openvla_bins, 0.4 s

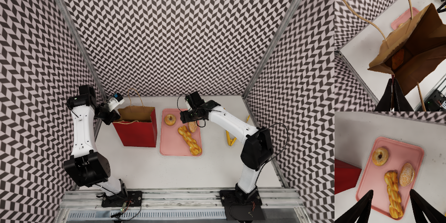R 122 36 883, -23 20 95, 95 -19 27, 76. L -257 27 766, 38 20 90, 73 54 -42, 2. Camera 879, -1 -63 -78

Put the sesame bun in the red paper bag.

143 133 142 118 146 137 205 128 128 128 128 128 128 2
